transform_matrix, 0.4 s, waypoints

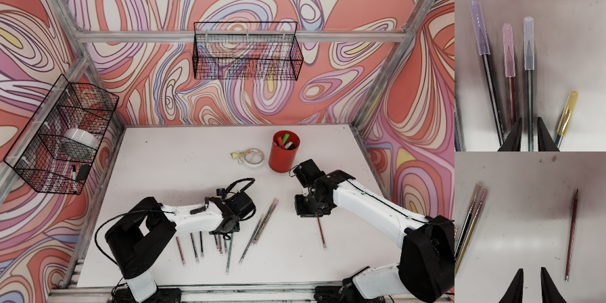R 248 -204 91, 16 -1 -99, -1 -100 1, 18. L 238 77 21, 34 4 -94, 10 -100 -1, 18. Camera -117 64 875, 63 -1 -78, -1 -100 0
right matrix: 0.987 -0.013 0.160 0.248 -0.012 -1.000 -0.009 -0.204 0.161 0.007 -0.987 0.091; gripper: 0.018
left matrix: 0.935 0.098 0.341 0.238 0.089 -0.995 0.042 0.077 0.344 -0.008 -0.939 0.021; gripper: 0.018

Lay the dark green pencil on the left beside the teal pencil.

right matrix: 0.987 -0.013 0.161 0.248 -0.013 -1.000 -0.002 -0.204 0.161 0.000 -0.987 0.091
left matrix: 0.941 0.093 0.326 0.237 0.083 -0.996 0.045 0.077 0.329 -0.016 -0.944 0.013
